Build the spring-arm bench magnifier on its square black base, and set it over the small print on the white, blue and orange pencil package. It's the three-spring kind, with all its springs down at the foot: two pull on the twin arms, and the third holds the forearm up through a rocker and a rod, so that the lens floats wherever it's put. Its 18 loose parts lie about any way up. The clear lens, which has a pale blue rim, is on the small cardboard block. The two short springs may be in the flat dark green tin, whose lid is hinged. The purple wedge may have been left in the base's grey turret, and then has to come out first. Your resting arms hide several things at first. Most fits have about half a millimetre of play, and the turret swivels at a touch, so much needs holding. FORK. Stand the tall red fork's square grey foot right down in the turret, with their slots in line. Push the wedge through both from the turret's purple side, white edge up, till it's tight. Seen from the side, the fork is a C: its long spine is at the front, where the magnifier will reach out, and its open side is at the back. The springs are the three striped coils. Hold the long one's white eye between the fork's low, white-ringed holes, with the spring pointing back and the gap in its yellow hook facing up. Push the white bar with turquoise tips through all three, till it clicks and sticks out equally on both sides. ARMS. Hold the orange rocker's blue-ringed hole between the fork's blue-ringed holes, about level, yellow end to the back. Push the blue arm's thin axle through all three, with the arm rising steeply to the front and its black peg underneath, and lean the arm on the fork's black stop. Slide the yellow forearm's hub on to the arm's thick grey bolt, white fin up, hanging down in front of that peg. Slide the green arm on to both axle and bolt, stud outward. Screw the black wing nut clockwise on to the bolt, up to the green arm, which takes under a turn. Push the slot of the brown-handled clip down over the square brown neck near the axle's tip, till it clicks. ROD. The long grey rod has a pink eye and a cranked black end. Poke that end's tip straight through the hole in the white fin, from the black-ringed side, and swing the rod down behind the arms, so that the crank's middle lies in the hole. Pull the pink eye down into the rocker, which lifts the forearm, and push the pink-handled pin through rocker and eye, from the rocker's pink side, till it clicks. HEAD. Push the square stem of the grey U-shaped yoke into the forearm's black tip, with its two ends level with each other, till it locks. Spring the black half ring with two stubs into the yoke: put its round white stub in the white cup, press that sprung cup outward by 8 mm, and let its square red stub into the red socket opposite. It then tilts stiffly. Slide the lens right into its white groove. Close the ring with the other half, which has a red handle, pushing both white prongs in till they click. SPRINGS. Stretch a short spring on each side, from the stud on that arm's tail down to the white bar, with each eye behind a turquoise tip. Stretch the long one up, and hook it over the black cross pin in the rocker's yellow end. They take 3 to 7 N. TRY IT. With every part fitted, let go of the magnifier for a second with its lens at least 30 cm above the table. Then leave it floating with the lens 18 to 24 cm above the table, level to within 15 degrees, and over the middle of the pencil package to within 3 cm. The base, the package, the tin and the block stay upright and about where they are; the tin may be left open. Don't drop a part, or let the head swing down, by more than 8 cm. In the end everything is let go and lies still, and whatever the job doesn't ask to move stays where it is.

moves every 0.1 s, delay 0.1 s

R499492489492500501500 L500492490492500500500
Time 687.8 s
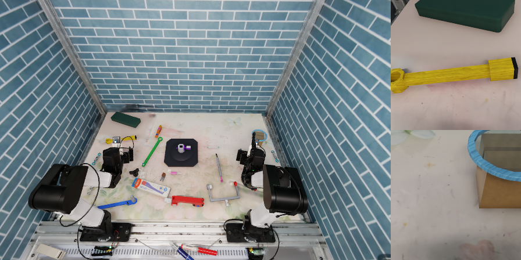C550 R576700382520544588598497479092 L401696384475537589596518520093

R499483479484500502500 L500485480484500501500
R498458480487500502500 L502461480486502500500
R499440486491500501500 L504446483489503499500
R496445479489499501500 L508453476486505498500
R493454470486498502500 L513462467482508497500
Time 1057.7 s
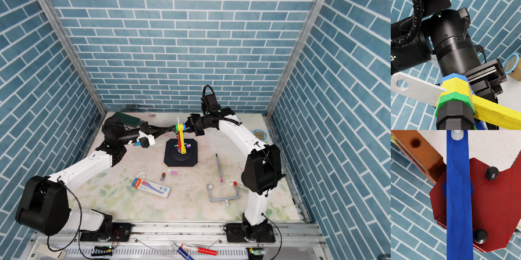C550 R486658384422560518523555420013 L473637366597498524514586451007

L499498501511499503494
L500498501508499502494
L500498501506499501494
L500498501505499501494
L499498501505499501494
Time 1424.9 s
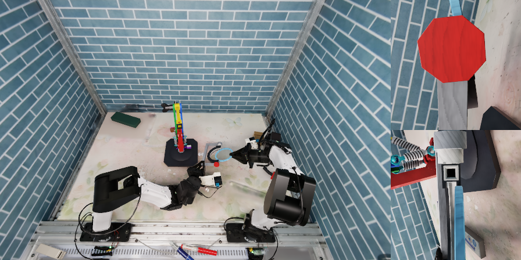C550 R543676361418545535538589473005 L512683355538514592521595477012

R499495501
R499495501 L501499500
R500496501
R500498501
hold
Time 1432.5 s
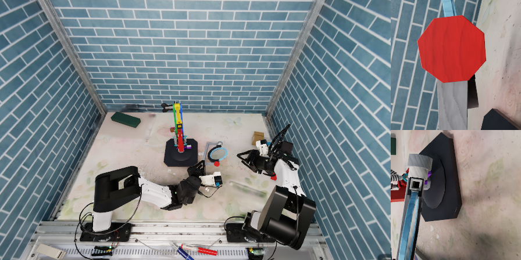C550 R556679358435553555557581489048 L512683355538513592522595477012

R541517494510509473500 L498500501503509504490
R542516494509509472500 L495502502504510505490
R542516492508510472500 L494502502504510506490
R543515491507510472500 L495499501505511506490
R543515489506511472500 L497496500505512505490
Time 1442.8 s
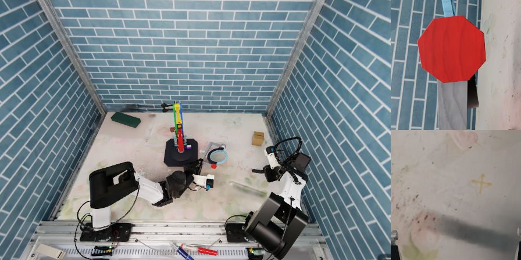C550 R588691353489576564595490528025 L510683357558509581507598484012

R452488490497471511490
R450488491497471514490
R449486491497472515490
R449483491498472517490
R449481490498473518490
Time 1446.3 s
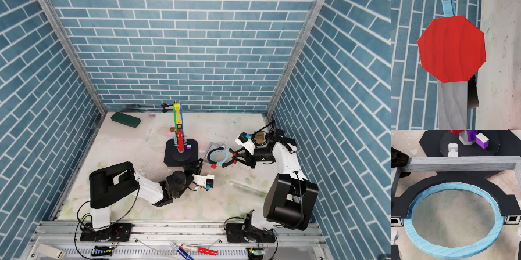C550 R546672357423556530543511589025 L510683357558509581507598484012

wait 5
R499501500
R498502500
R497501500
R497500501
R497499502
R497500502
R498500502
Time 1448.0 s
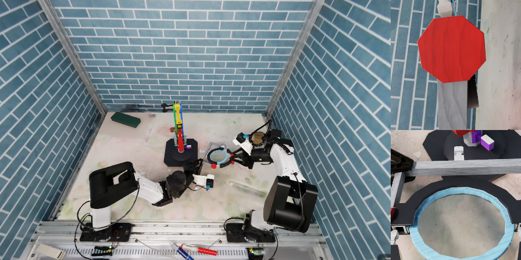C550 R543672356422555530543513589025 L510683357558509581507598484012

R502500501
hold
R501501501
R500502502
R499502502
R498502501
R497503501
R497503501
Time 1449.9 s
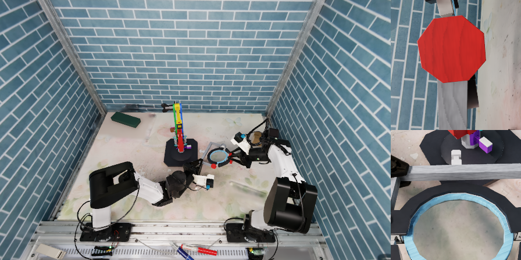C550 R541673358423556530543511589025 L510683357558509581507598484012

R497502501
R497502501
R496502501
R495502501
R495502501500500501490
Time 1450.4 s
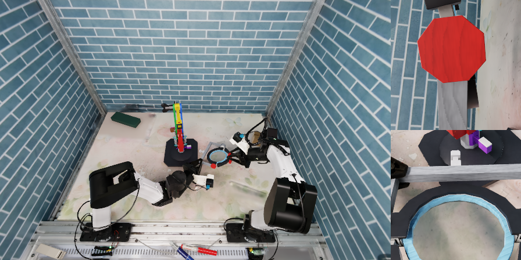C550 R540674358423556531544511589025 L510683358557509581507598484012

R495502501 L501499499
R495502501 L502499498
R495501501 L502498498
R496501500 L501498498
R496500499 L501498499
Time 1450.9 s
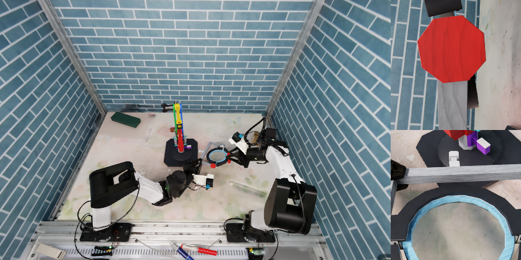C550 R540674359423556531545511589025 L510683358557510582507598484012

R497500499 L501498499
R497500499 L501498499
R497500499 L501498499
R497500499 L501498499
R498500499 L501498499
R498500499 L501498499
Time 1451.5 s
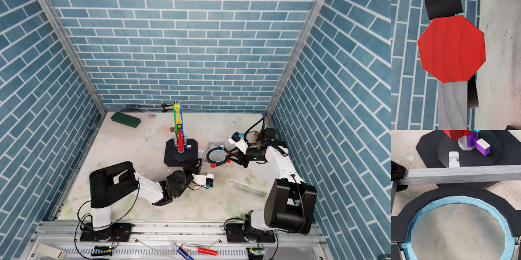C550 R539674359423556531545511589025 L509683358557510582507598484012

R498500498 L501498499
R498500499 L501498499
R499500499 L501498499
R499500499 L501498499
L501498499
R498500500501499501490 L501498499
R498501500501498501490 L501498499
R498501500 L501498499
R497501500500497502490 L501498499
R497501501500497502490 L501498499
R497501501501497502490 L501498499
R497499502501497502490 L502497500
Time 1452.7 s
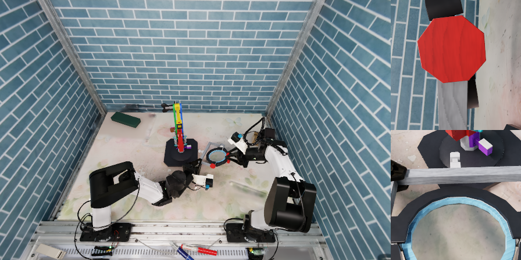C550 R539675359422555530543512589025 L509684358557510582506598484012

R498499502502497502490 L502496500
R497499502502497502490 L502496500
R497499502502497502490 L502496499
R497498502501497502490 L503496499
R498498502501497502490 L503496499
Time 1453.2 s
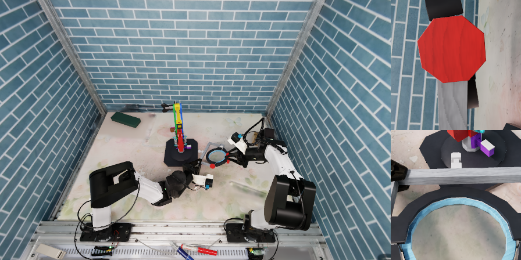C550 R539676359422555529542512590025 L509684358557510582506598484012

R498497501502497501490 L503496499
R498497501 L503496499
R498497500 L503495499
R498497500 L503495499
R498497500 L503496499
R498497500 L503496499
R498497500 L503496499
R498497500 L503496499
R498497500 L503496499
R498497500 L503496499
R498497500 L503496499
R498497501 L503496499
R497498501 L503496499
R497498501 L503496499
R496498501 L503496499
R496498501 L503496499
R495498502 L503496499
R495498502 L503496499
R494499502 L503496499
R494499502 L503496499
R495499502 L503496499
R494499501 L503496499
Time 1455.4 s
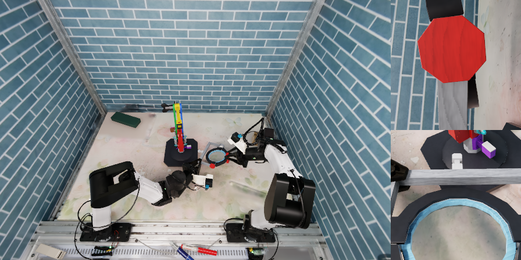C550 R538676360421554529541512590025 L509684358556510582506598484012

R496499501 L503497499
R496499501 L503497499
R496499501 L503497499
R496499501 L503497499
R496499501 L503497499
R496499501 L503497499
R496499501 L503497499
R496499501 L503497499
R496499501 L503497499
R496499501 L503497499
R498499500 L503497499
R500498499501500500490 L503497499
R501497499 L503497499
R503497498501501500490 L503497499
R504496497 L503497499
R505496496502502500490 L503497499
R505496496 L502497499
R504497497 L501498500
R503499498
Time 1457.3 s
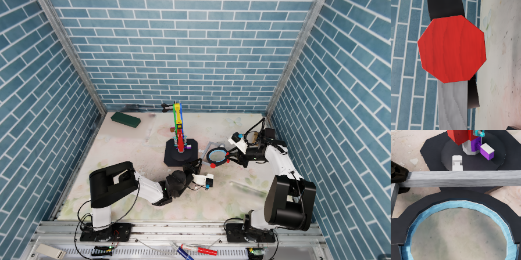C550 R539675359421554530542511590025 L510683358557509581507598484012

R502500499
R502500499
R502500499
R502500499
hold
hold
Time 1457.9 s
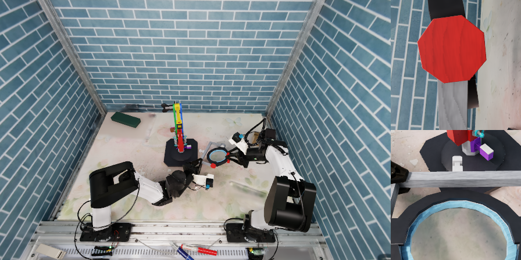C550 R539674359421553531542511590025 L510683358558509581507598484012

hold
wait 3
R500500500500500499516
R500500500500500499516
R500500500500500500512 L498502501
R503499502 L490510504499496505490
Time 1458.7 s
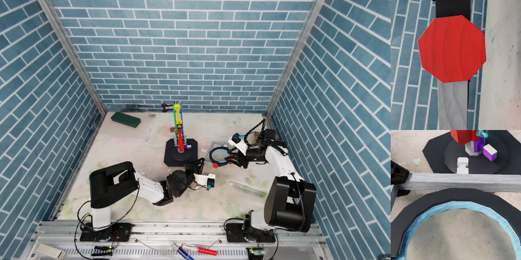C550 R538675358420553530541510591039 L513680357561506579510598484012

R503500502 L487512506499494505490
R503500502 L487511506499494505490
R509495499 L489511504499495505490
R516491496 L490511503499496505490
R521486494 L493510501499498504490
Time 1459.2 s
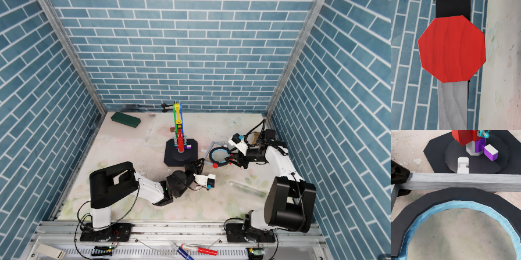C550 R539674358421553530541511591039 L512681357560507580510598484012

R522482495 L496507501499499504490
R510478502504499500520 L498505501499500503490
R499476509507499501520 L500503501
R493475513509499502511 L497505494496506504490
R492474514510500502500 L494506487491511505490
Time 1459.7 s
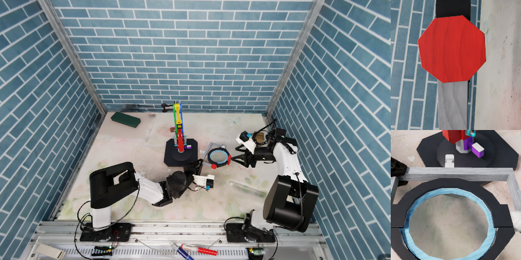C550 R545669358422553533543507590059 L510683357558510581507598483012

R494473515510501502500 L492508481488515506490
R494473516511501502500 L495510477485518505490
R490464516514500503500 L491512473483518504490
R486455516517499503500 L484515470481518504490
R485451515518498503500 L482514470482516504490
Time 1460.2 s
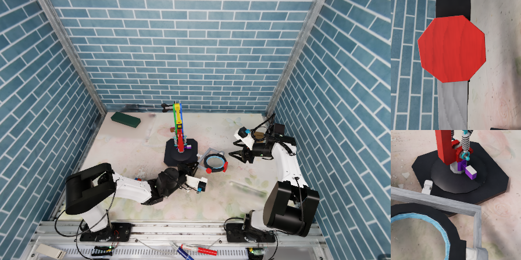C550 R542662361421549537543499591059 L504682351568522570498596471012

R483447513519497504500 L482513468482516502490
R483447510518497505500 L482514465481516502490
R482448508517497505500 L481518463480516502490
R479439503520496506500 L485499467483518496490
R476430500523494506500 L489481472485520490490
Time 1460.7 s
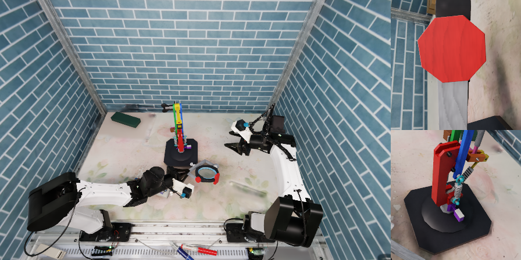C550 R535647363418538542539483591059 L494683341578533553492589456012

R473424495524493507500 L497457484490520485490
R472422493524493507500 L504442492493520482490
R470429488522492507500 L506435495496521482490
R469435485520491506500 L506427496499522482490
R479453491515494504500 L502432493502520485490
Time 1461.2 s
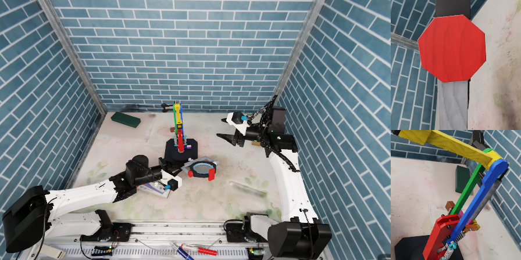C550 R523624359411522540531464588059 L490664341590520538501587451012

R490468498510498503500 L499440491503518488490
R499480503507501502500 L497450490503516490490
R501485504505502501500 L499468491500513494490
R501486504505501501500 L497469490501512495490
R500486504505501500500 L495464489502513495490
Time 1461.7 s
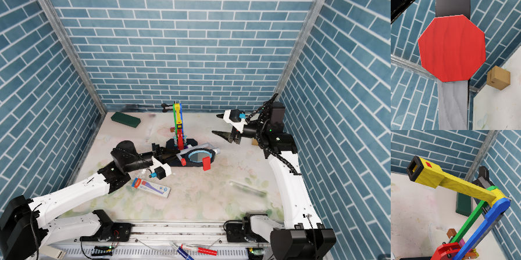C550 R519618356409517537527459587059 L487643342596503526509590457012

R501487504505501500500 L494466491502511495490
R501492504504501500500 L492461491504511495490
R500499504 L490463490504511496490
R500502504 L489465490504510497490
R500503503 L489467488504511497490
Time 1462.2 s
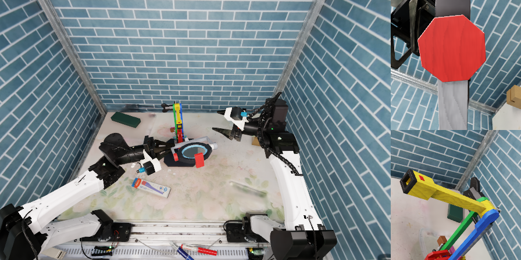C550 R519614357409515538528454584059 L483630340598494518512592463012

R500504502 L490472484503512499490
R501503501 L490476483502513500490
R501502501 L489477481503514502490
R500502500 L488479479503516504490
R501502501 L492488484501513504490
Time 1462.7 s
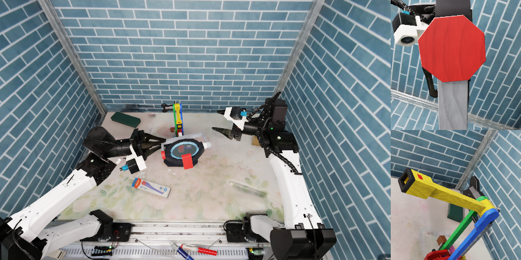C550 R519614357409515538528455585059 L477617335599489506512595472012

R501502500 L496494495499510505490
R500502500 L499499506497507505490
L501501511496504505490
L503505516495504505490
L504509516495504504490
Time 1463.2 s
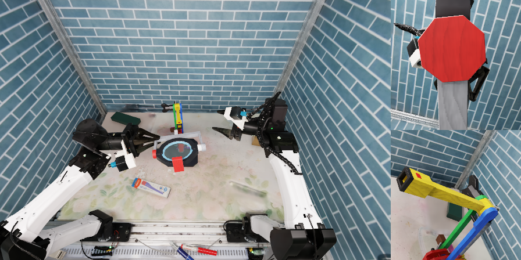C550 R519614357409515538528455585059 L474611333600491497508597478012

L504509516494503504490
L504509515494502503490
L503506513495502503490
L502506513496501502490
L502507515495501502490
